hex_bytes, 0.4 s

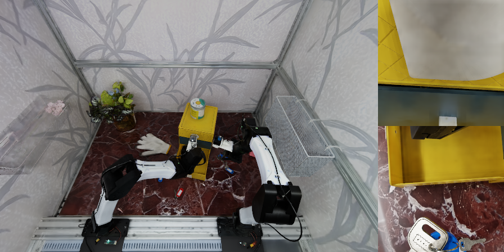R 179 699 391, -45 88 14, 28 -1 96, 20. L 29 772 492, 15 40 91, 99 2 -17, 51. Camera 887, 1 77 64, 100 -1 0

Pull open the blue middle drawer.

800800800800800800FFF8068038057F97F57FBFFF
